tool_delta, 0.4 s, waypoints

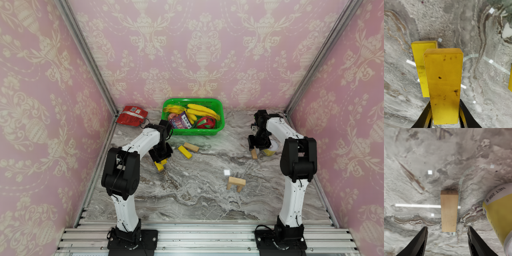R 343 845 528, 0 100 0, 100 0 3, 53. L -151 829 452, -1 100 0, 86 1 51, 29. Camera 897, 0 78 62, 100 0 0

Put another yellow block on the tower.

R501501533500500500501 L499475523500499499471
